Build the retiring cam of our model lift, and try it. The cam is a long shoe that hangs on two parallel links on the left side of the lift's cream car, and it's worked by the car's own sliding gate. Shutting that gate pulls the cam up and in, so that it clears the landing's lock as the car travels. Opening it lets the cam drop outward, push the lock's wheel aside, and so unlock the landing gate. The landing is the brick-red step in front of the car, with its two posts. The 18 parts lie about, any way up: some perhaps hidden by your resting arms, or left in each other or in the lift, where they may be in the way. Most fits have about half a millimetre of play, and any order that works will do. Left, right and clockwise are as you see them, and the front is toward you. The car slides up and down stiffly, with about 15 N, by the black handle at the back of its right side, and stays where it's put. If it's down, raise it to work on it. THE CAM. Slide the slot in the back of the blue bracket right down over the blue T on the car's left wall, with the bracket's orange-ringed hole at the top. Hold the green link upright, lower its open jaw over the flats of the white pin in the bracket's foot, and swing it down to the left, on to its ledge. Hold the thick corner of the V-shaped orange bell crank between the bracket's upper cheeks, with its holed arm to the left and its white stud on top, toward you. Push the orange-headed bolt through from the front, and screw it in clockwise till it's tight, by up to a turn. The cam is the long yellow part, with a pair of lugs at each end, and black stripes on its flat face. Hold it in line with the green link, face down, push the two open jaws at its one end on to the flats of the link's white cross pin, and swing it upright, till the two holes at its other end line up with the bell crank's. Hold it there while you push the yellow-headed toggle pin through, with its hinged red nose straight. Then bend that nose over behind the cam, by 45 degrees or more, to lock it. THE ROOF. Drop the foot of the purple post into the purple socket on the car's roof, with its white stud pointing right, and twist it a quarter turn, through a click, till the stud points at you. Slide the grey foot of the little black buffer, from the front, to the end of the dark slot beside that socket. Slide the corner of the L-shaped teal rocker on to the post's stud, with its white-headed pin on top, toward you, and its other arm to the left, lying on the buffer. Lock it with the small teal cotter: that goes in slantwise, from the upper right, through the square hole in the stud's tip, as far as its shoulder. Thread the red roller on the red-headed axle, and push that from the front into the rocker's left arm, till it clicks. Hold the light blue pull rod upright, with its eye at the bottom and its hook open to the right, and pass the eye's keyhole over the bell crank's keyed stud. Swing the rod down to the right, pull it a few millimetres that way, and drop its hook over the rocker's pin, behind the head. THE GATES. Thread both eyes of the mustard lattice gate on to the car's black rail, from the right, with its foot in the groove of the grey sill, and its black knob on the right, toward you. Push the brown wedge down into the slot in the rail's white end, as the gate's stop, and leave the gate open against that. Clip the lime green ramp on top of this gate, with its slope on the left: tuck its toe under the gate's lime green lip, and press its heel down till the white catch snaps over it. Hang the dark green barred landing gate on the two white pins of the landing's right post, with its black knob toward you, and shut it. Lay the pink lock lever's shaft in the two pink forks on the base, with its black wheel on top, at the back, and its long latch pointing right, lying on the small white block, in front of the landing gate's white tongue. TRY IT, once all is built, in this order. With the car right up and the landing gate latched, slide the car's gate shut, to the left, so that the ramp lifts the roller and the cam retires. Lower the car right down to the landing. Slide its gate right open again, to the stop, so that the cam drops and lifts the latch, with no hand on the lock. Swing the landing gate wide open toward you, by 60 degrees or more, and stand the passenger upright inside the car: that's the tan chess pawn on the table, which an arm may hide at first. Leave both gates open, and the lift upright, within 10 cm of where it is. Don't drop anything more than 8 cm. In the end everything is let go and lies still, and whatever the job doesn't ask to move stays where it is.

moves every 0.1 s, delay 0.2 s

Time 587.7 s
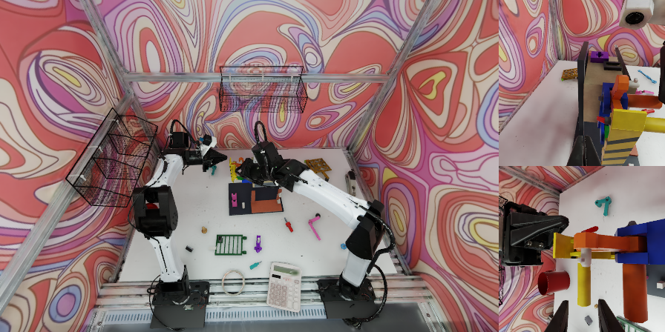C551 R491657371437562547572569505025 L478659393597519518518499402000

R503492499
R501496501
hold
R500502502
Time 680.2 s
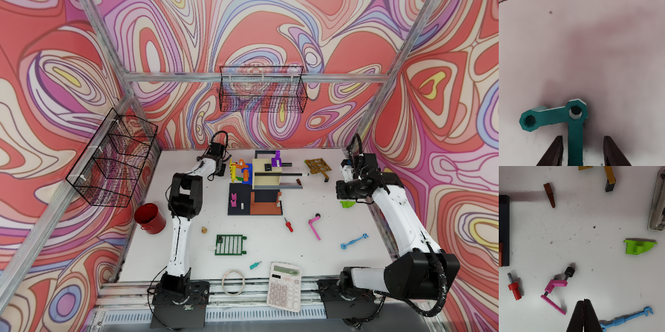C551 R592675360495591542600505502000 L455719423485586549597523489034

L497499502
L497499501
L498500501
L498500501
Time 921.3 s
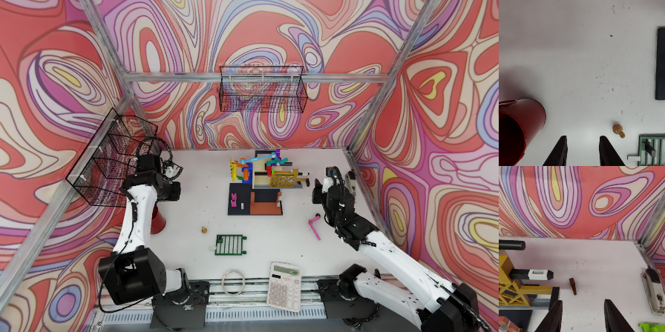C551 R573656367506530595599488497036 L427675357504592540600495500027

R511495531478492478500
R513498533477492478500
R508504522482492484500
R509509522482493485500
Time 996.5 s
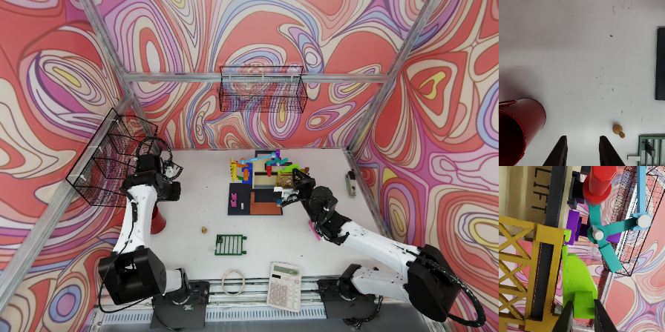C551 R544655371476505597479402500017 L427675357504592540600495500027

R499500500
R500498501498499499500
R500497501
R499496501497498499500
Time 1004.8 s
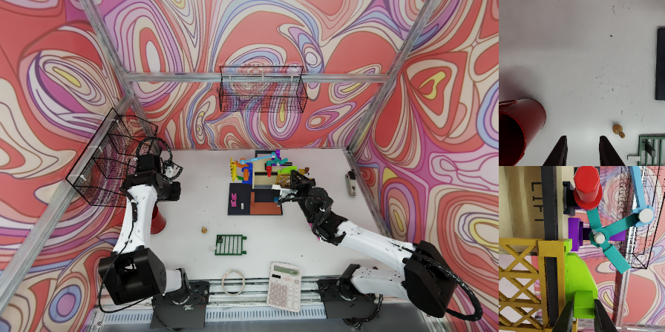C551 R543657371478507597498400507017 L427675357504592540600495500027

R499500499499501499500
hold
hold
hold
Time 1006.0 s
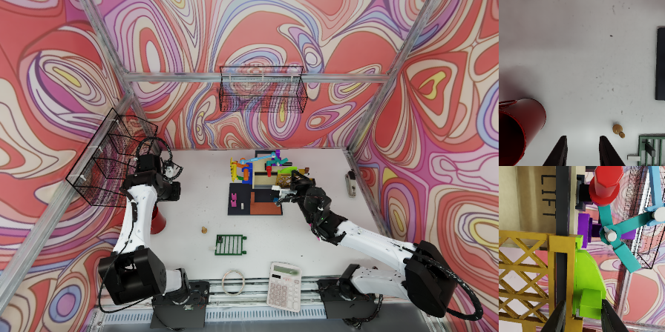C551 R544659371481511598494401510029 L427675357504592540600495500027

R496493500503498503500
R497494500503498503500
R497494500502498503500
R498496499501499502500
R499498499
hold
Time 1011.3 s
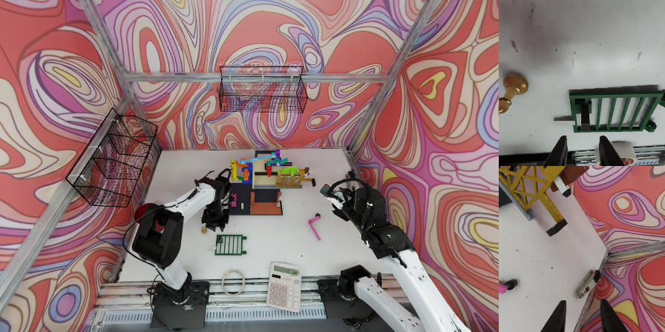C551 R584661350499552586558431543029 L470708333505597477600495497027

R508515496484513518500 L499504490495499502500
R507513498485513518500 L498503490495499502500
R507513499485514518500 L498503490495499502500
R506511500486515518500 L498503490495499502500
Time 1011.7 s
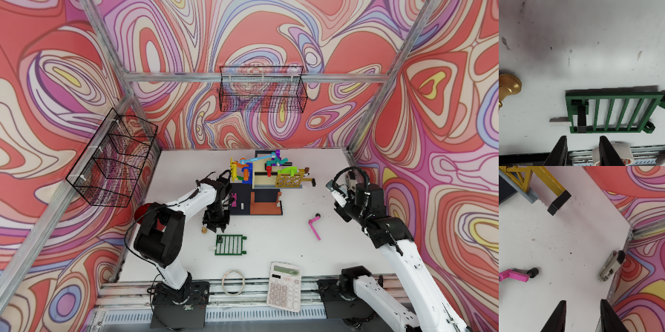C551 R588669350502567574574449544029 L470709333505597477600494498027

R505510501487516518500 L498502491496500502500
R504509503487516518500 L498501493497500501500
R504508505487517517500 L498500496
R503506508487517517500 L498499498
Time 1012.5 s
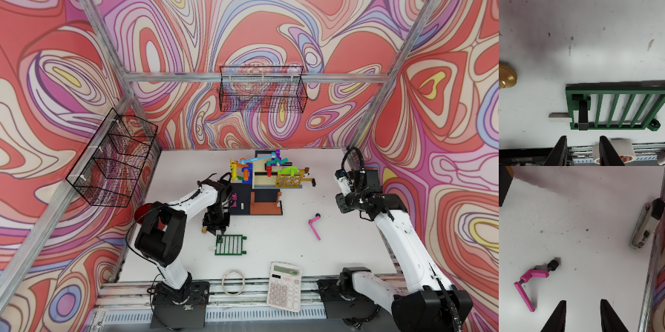C551 R592676354502585552596484522029 L470710330504596473600496499027

R498498509493510512500
R498498507494509510500
R498498508494507509500
R499497509495507508500
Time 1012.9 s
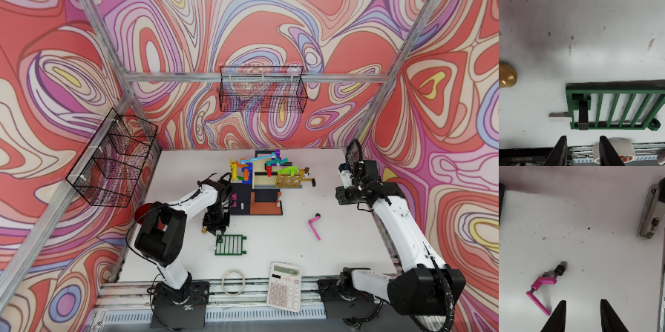C551 R592676357500588547599494511029 L470710330504596473600496499027

R499498509495507508500
R499498506496505506500
R499498503497503505500
R500498501498501504500
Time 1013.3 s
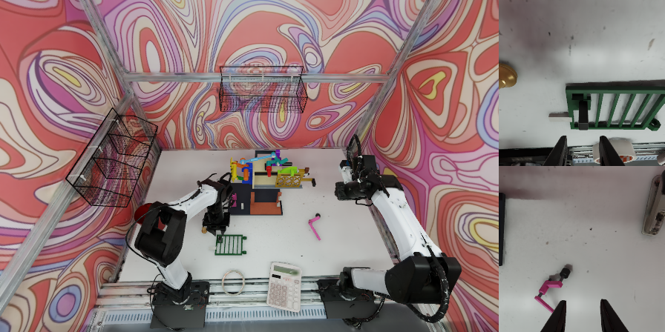C551 R592676360498590543600501503029 L470710330504596473600496499027

R500498501498500503500
R500498502
R499498502
R499499502
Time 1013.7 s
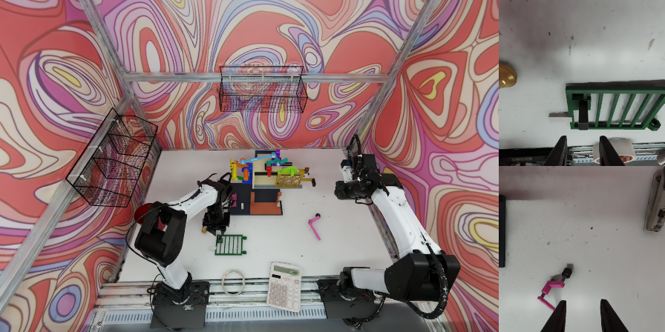C551 R592675360497591542600503502029 L470710330504596473600496499027

R499500500
hold
hold
hold
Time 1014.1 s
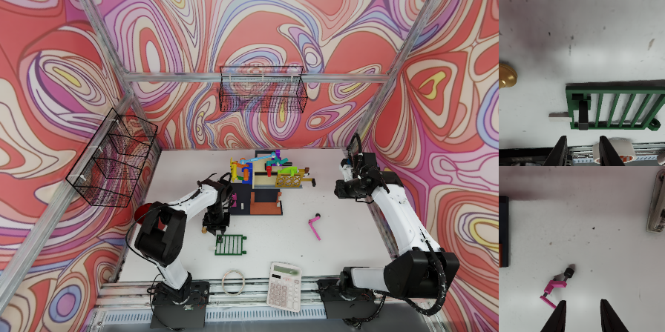C551 R592675360495591541600504502029 L470710330504596473600496499027

hold
L500507498
L500514496
L500515497500500500500
L502514500
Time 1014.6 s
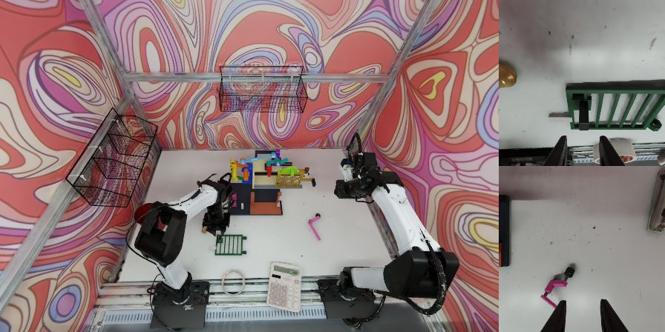C551 R592675360495591541600505502029 L470710329503596472600496499027

L503513504
L503514502
L503513501
L503513501
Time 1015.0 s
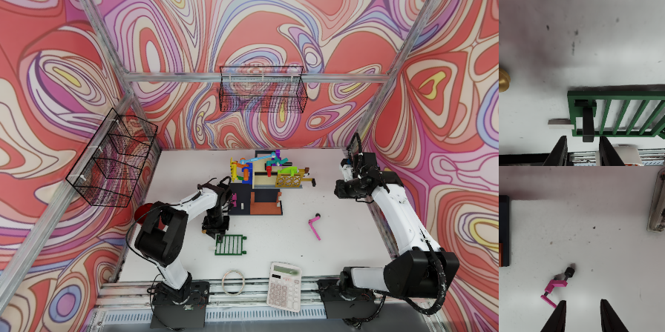C551 R592675360495591541600505502029 L469714328503596472600496499027

L503513500
L503514500
L503512500
L503510501
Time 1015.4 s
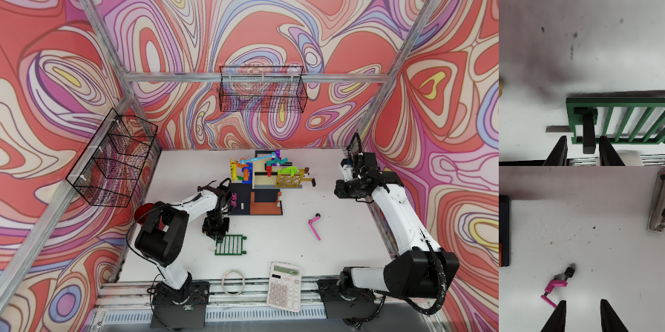C551 R592675360495591541600505502029 L469716327504596473600496498027

L502508502
L502507501
L502506501
L501506500
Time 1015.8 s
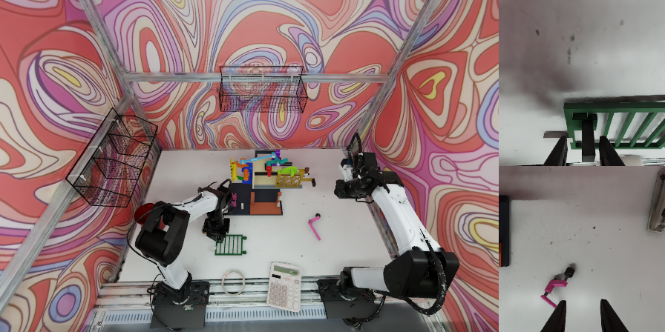C551 R592675360495591541600504502029 L469717327504596474600495498027

L501505500
L501503500
hold
hold
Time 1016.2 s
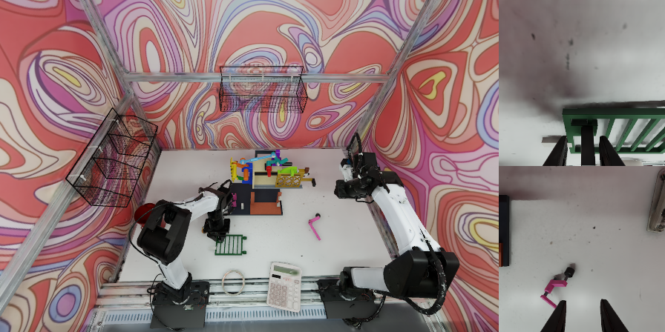C551 R592675360495591541600504502029 L470719327504596473600496498027

hold
hold
L500500500499500500473
L500500500499500500473
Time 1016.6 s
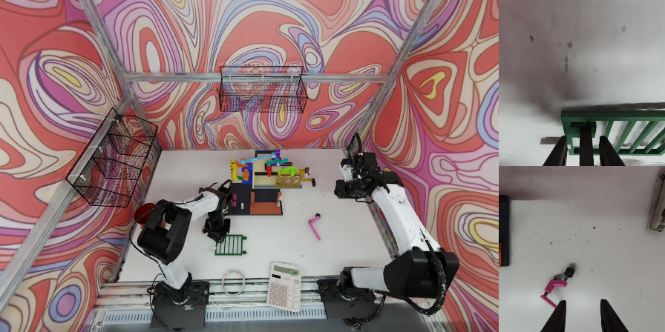C551 R592675360495591541600504502029 L470719328504596473600496499027

L500500500499500500490
L499499500499500500491
L499499500499500500491
L499500500499500500491
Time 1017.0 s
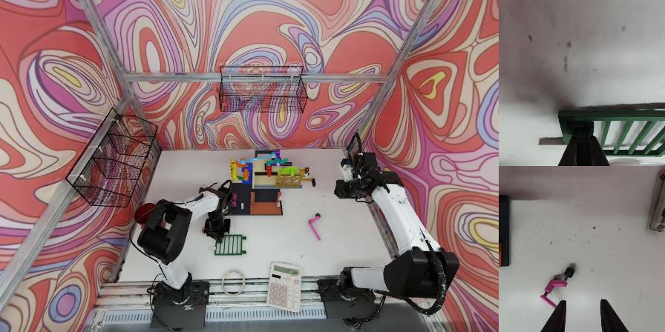C551 R592675360495591541600504502029 L470719327504596472600495499010

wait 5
L500487500
L500475500
L502469503506502499491
L504467508513503498491
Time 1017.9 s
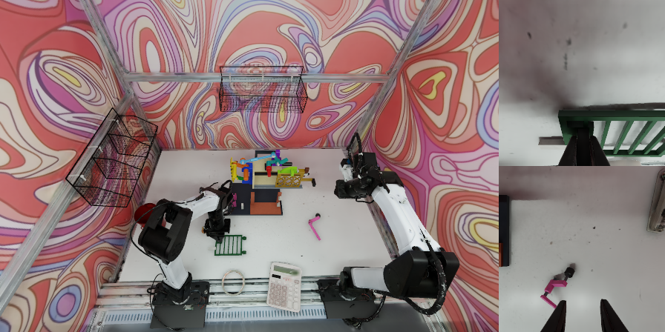C551 R592675360495591541600504502029 L470718327503595470600496499010

L504468510520503497491
L504470512523503497491
L504473514525502497491
L503476515527501497491
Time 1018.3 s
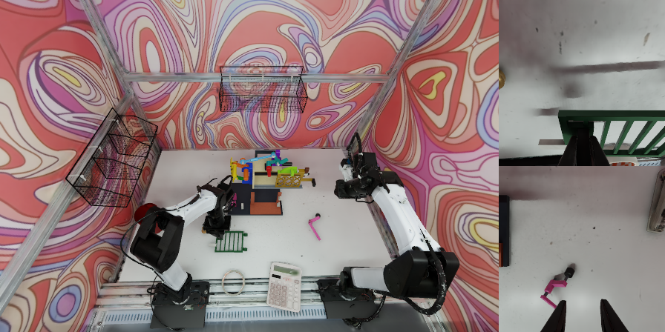C551 R592675360495591541600504502029 L472709329507598483600492495010

L504475518529500497491
L505472521531500496491
L506468523532498494491
L506466523533497493491
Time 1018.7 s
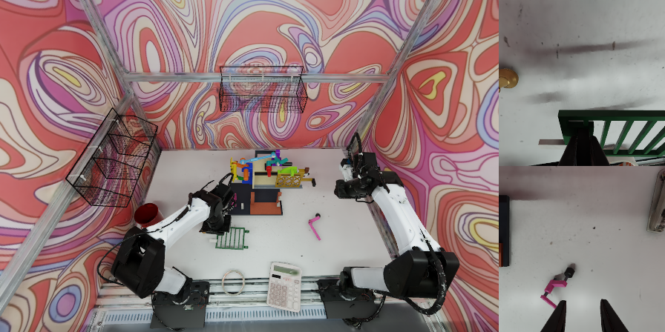C551 R592675360495591541600504502029 L473702330510599504599491489010

L505463523533496493491
L505461523533495492491
L504458524533492492491
L503457524533490491491
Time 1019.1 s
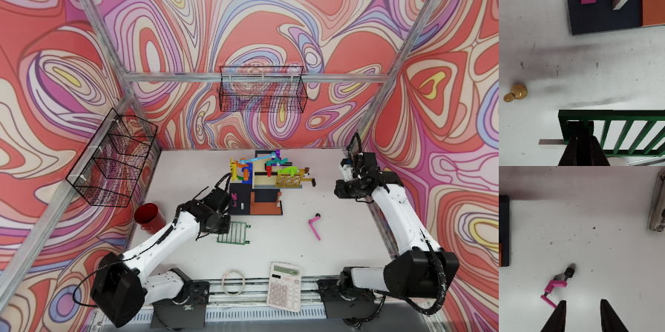C551 R592675360495591541600504502029 L475693332516594529598488486010

L503463525532486492491
L502469527531482493491
L506490527527479495491
L510507527525477496491
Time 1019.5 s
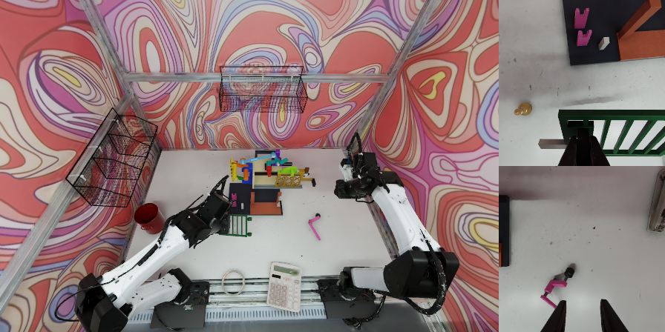C551 R592675360495591541600504502029 L476686335517584552599487488010

L511513526522478496491
L515514524524481493491
L520509524528483489491
L521505522529486488491
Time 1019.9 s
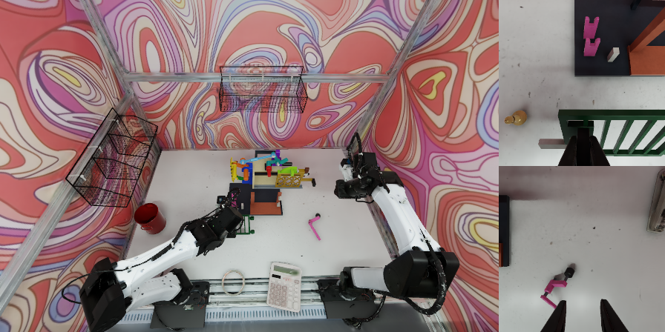C551 R592675360495591541600504502029 L478697337504578562600495500010

L526494524531489488491
L530482528534491488491
L536470531536493491491
L537464533535493494491
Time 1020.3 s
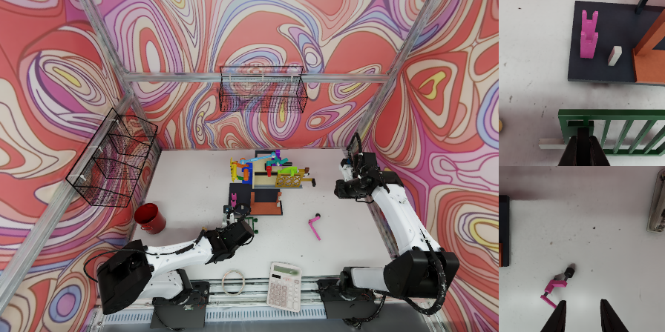C551 R592675360495591541600504502029 L484706339501568573600495503010

L536459533532493498491
L535454532530493499491
L527454525524493496491
L522459520521493496491
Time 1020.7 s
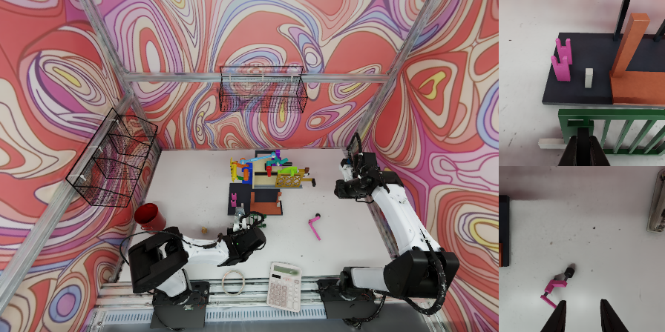C551 R592675360495591541600504502029 L495705346498548588600501502010

L518465517518493498491
L519470515516494499491
L514472511513495498491
L512473508511495495491
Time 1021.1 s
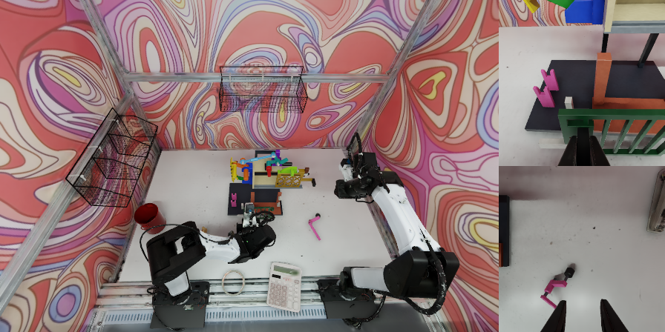C551 R592675360495591541600504502029 L502701351494537593600505504010

L511474506510495494491
L512477505509496494491
L512479504508496494491
L511479504508496494491
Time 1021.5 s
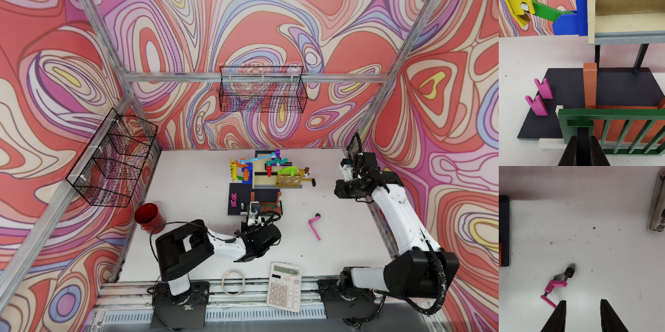C551 R592675360495591541600504502029 L505700352494534594600506505010

L511479504507496493491
L509480504507496494491
L505481503507495494491
L503482503507495494491
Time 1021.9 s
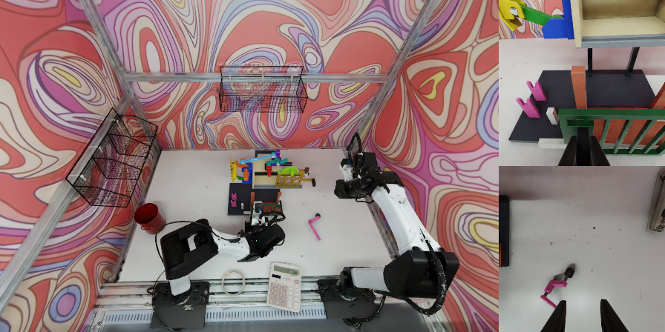C551 R592675360495591541600504502029 L508699352494533594600506504010

L501482503506496494491
L501481503506496493491
L501481503506496493491
L502481503506496493491
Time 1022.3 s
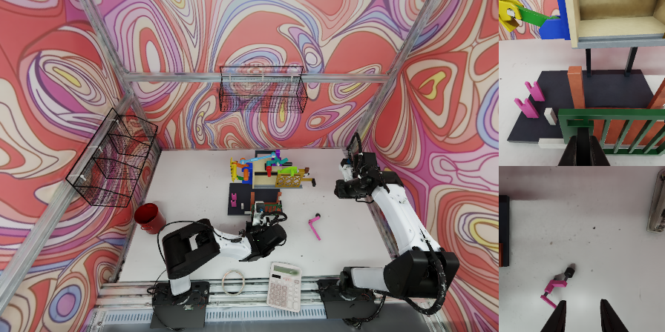C551 R592675360495591541600504502029 L509699352493533594600507505010

L502482503506496493491
L502485502505497494491
L501489501504498495491
L501492501502499497491
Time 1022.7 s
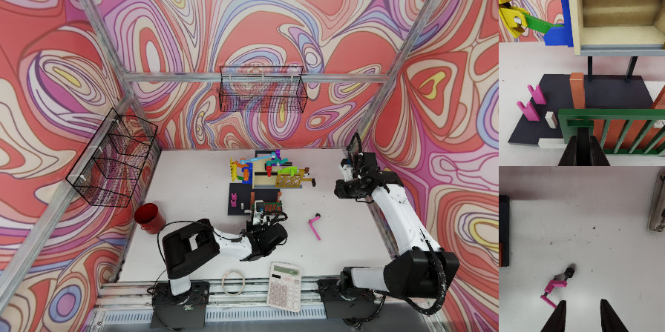C551 R592675360495591541600504502029 L509696353491529595600503508010

L501494500
L501496500
hold
hold
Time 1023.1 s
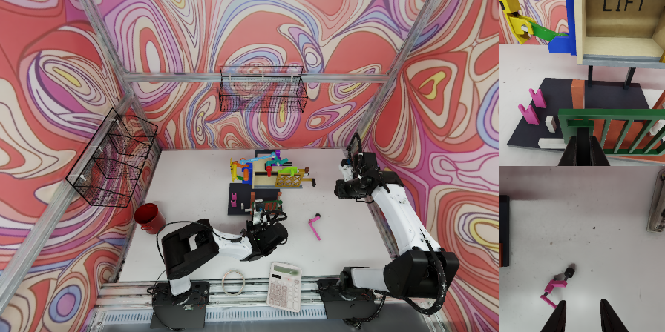C551 R592675360495591541600504502029 L509694353491527596600500509010

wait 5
L500502500
hold
hold
L501501506
L502501512501500500491
L503501517
L504503519
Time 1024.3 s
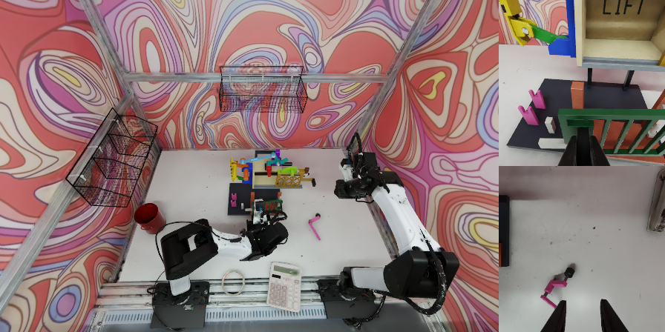C551 R592675360495591541600504502029 L509693353491527596600500509010

L504506516
L505508513
L505508512500502502491
L505508513
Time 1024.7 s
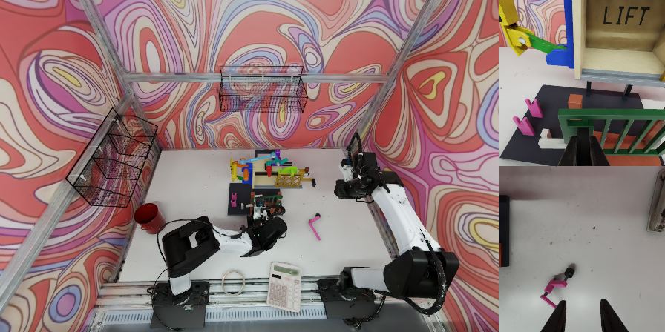C551 R592675360495591541600504502029 L510692358491526596599498510010

L504508511
L504509510
L504510509
L503511508
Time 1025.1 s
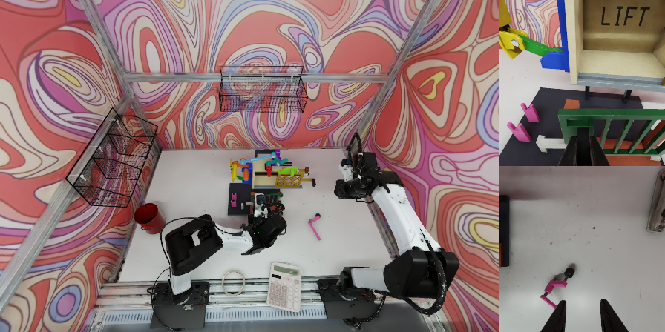C551 R592675360495591541600504502029 L510692360491525596599499510010

L502510506
L502509505
L502508504
L502508504
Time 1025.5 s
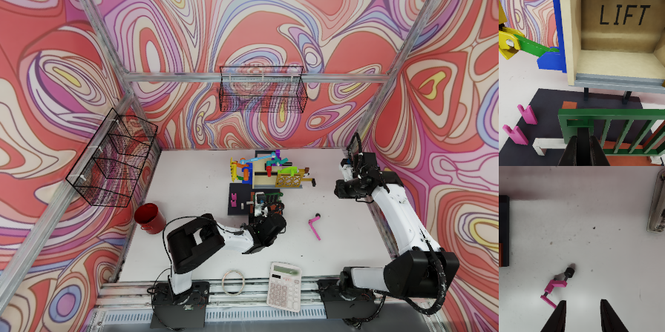C551 R592675360495591541600504502029 L510693361491525596600499510010

L501509504
L501508503
L501505502
hold
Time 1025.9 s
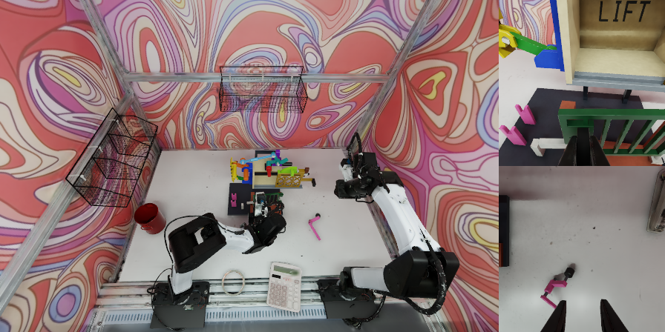C551 R592675360495591541600504502029 L511695362491526596600500509010

hold
hold
hold
hold
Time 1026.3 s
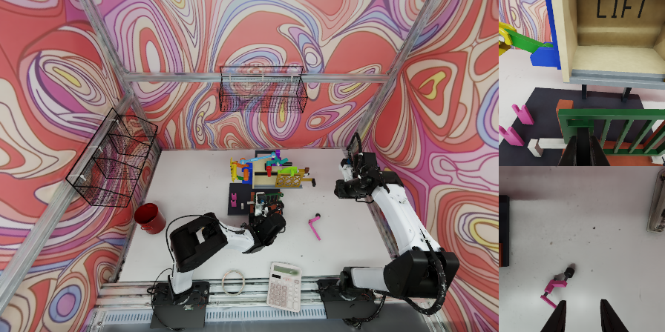C551 R592675360495591541600504502029 L511695362492526596600500509010

L498501500
L497500501
L497500501
L498501500
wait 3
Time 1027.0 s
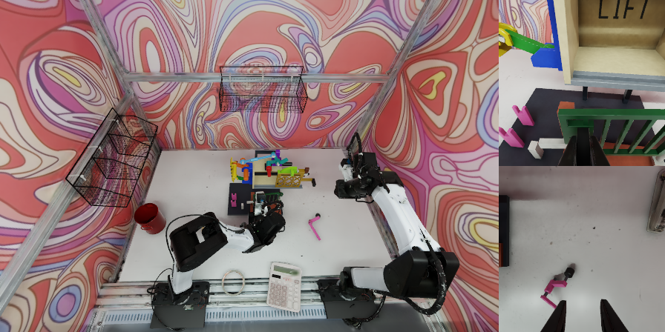C551 R592675360495591541600504502029 L511695363492526596600500509010

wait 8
L500501500
L500503500500499499491
L500505500
L500507500
L500507500
L500506500
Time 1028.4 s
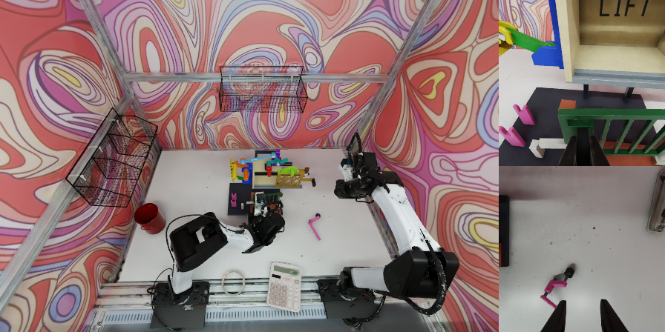C551 R592675360495591541600504502029 L510696363491526596600500509010

L499504500
L499503501
L499503500
L499503500
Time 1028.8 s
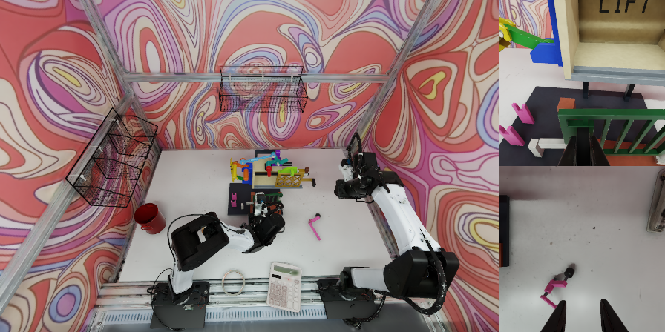C551 R592675360495591541600504502029 L510697363491526596600500509010

hold
hold
hold
hold
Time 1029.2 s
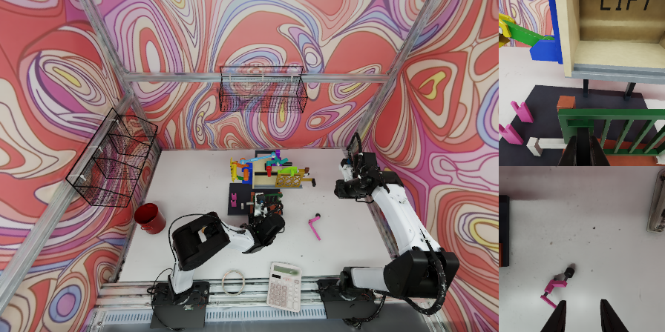C551 R592675360495591541600504502029 L510697363491526596600499509010

L500503501499500501491
L500505502497501501491
L500505501497501501491
L501504501497502501491
L501503501498502502491
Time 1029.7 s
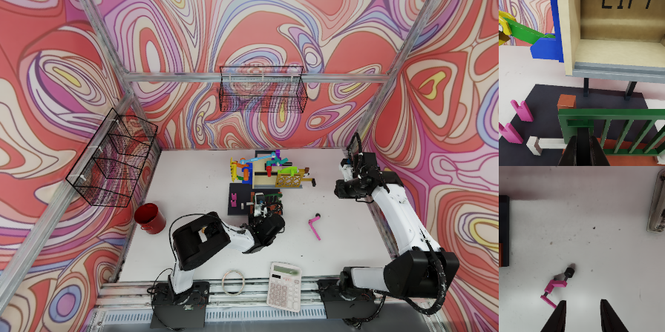C551 R592675360495591541600504502029 L510698363491526596600499510010

L501503501498502502491
L501502501498502502491
L501502501498502502491
L501502500
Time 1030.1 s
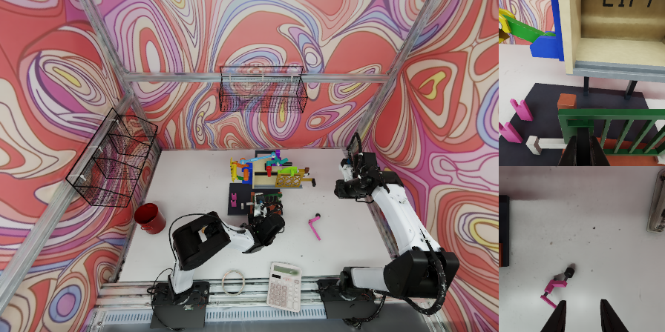C551 R592675360495591541600504502029 L510698363491527596600498509010

hold
hold
hold
L501500500499501504491
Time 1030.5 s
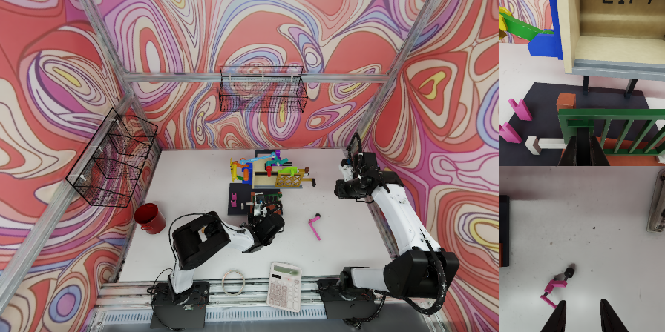C551 R592675360495591541600504502029 L510699363492528596600499509010

L501500499499502506491
L501500500499502506491
L501501499499502505491
L500501499499501504491
L500501499499501504491
L500501499499501503491
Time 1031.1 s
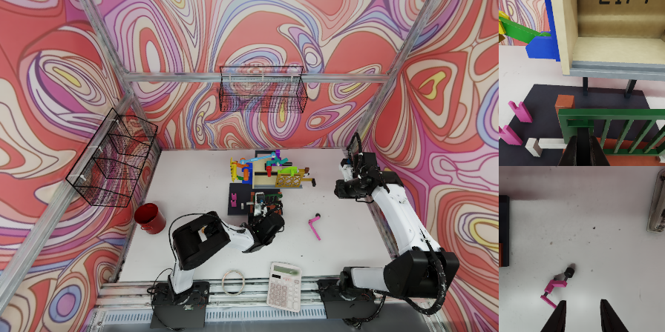C551 R592675360495591541600504502029 L510698363492527596600501508010

L500501499499501503491
L500502499499501503491
L500505499500500502491
L500507499
L499510499501499500491
L499513499
L499516498502498499491
L499519498
